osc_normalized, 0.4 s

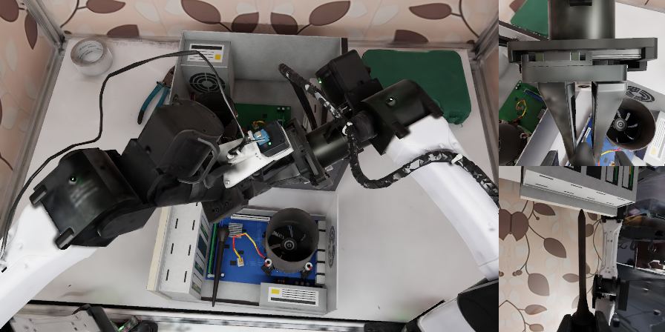R 226 -6 298, -32 86 -39, -92 -38 -8, 15. L 215 5 337, 33 -63 -70, -92 -37 -11, 38. Camera -3 1 857, 41 2 -91, 0 -100 -2

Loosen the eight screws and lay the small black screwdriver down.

[0.000, 0.000, 0.000, 0.000, 0.000, 0.000, 1.00, -0.003, 0.000, -0.010, 0.003, 0.003, 0.000, 0.17]
